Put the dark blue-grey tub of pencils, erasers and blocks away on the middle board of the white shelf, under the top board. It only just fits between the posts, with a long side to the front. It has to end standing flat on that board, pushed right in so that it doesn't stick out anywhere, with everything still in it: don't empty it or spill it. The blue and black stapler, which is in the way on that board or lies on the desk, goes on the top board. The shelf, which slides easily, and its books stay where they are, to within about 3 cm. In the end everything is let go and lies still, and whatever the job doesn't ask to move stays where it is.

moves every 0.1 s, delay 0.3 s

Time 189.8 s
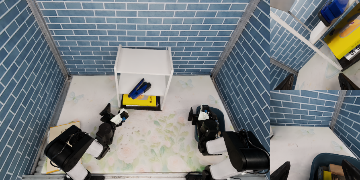C552 R606694373519516597597484484093 L483685368511500599562578493079

L544486499509503548500
L532493500506501539500
L523497501504500531500
L511501502502499520500
L506502502501499512500
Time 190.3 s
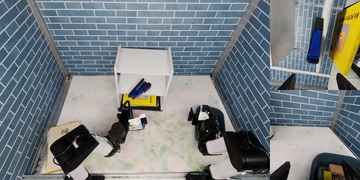C552 R606694373519516597597484484093 L504676366522494597505600505072

L503501503500499507500
L503500502500499504500
L503499502
L503498502
L502499502
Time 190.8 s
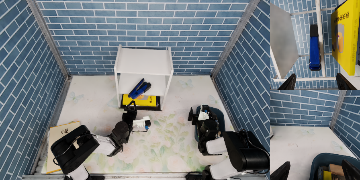C552 R606694373519516597597484484093 L506677366523496597489599507072

hold
hold
hold
hold
hold
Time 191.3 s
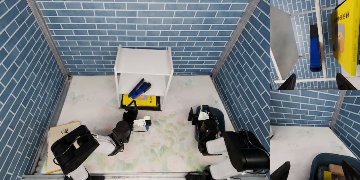C552 R606694373519516597597484484093 L507676367522496597488599507072

hold
L502498509
L504497518500500499500
L507496530499501498494
L507497539499501498494
L506499538498502497494
L508501533498503497500
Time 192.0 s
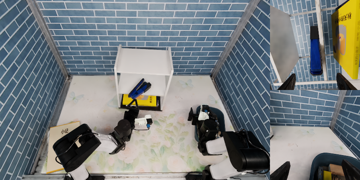C552 R606694373519516597597484484093 L509676370522496597488599507071

L506502521498504498484
L505502514498504498485
L503502507498503498492
L501502505499502498500
L500502503
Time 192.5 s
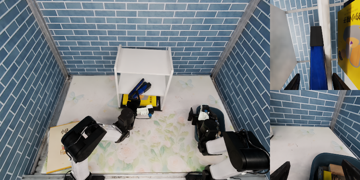C552 R606694373519516597597484484093 L511674383521496598489599507053

L499502502
L499501502499501498460
L499500502500501498460
L499500502500501499471
L499499502500501499475
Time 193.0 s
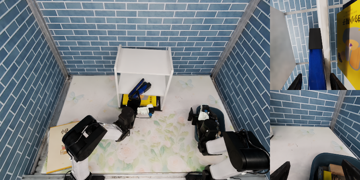C552 R606694373519516597597484484093 L512675384523496597490599506040

L499499501500500499475
L499500501500500500475
hold
hold
hold
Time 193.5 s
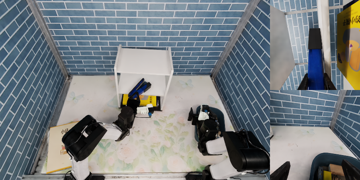C552 R606694373519516597597484484093 L512675384524497597491599506026

hold
L498493494
L497487488500500499490
L492481469495499492490
L487475451491499485490
L483472437488498478490
L483469433487498472490
L482466438485496467490
L480465444482494464490
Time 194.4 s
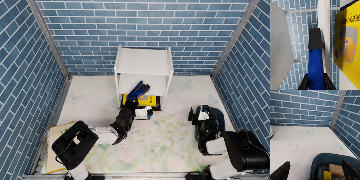C552 R606694373519516597597484484093 L509673376524503597496600498026

L482462457479493462490
L486458469476493461490
L491449483476493459490
L494446490476493458490
L497446495476494458490
